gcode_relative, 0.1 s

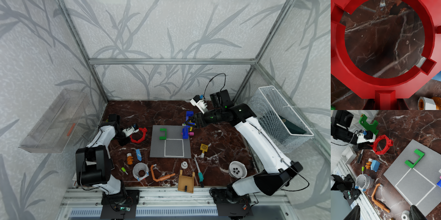R 282 -71 329, 22 73 -65, 61 -63 -49, 57. L 310 300 79, 21 -23 -95, -81 -58 -4, 22. Camera -111 61 894, 64 -1 -77, -1 -100 0

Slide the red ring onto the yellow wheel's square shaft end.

T1 G91 G1 X0.3 Y0.9 Z-0.9 A0.0 B0.0 C0.0 S57.9
T2 G91 G1 X4.4 Y-6.5 Z7.8 A-0.2 B-1.8 C-1.8 S0.0
